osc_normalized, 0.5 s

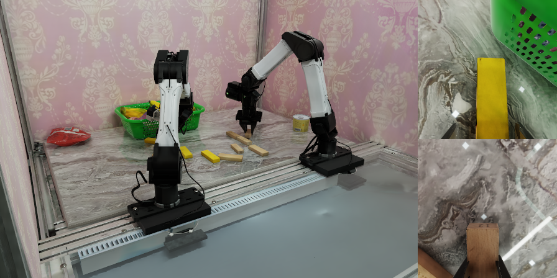R 337 -220 26, 20 -19 -96, -72 -70 -1, 24. L 455 134 24, 56 34 -75, 63 -76 13, 49. Camera -706 584 492, 81 -47 -36, -50 -86 -1

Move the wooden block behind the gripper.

[0.002, 0.000, 0.002, 0.000, -0.008, 0.015, 0.74, -0.002, 0.002, -0.005, 0.000, 0.000, 0.000, -0.03]
